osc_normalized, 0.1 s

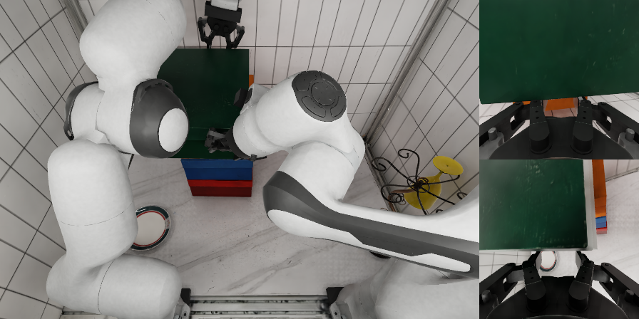R 265 93 444, 44 40 -80, 0 -89 -45, 55. L 621 125 511, 5 20 -98, 1 98 20, 42. Camera -125 57 881, 64 0 -77, 0 -100 -1

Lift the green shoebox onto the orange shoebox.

[0.005, -0.009, -0.005, 0.001, -0.001, -0.005, -0.29, 0.006, -0.015, -0.007, 0.000, 0.001, -0.006, 0.01]
